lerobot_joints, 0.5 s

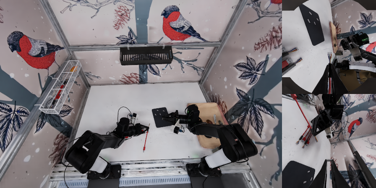R joints 13 90 29 41 -66 -89, 282 -81 166, 16 98 -12, 34 6 94, 12. L joints -31 86 20 42 41 -60, 235 36 112, 26 -91 -31, -16 -36 92, 7. Camera -101 73 891, 64 0 -77, -2 -100 -1
{"right_j1.pos": 12.9, "right_j2.pos": 89.6, "right_j3.pos": 29.4, "right_j4.pos": 41.4, "right_j5.pos": -65.5, "right_j6.pos": -88.7, "right_grip.pos": 13, "left_j1.pos": -30.7, "left_j2.pos": 85.7, "left_j3.pos": 19.5, "left_j4.pos": 42.4, "left_j5.pos": 40.6, "left_j6.pos": -59.7, "left_grip.pos": 8}

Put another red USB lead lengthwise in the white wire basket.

{"right_j1.pos": 16.3, "right_j2.pos": 101.2, "right_j3.pos": 33.6, "right_j4.pos": 65.1, "right_j5.pos": -69.9, "right_j6.pos": -90.9, "right_grip.pos": 0, "left_j1.pos": -42.1, "left_j2.pos": 81.2, "left_j3.pos": 12.9, "left_j4.pos": 66.2, "left_j5.pos": 19.7, "left_j6.pos": -87.4, "left_grip.pos": 0}
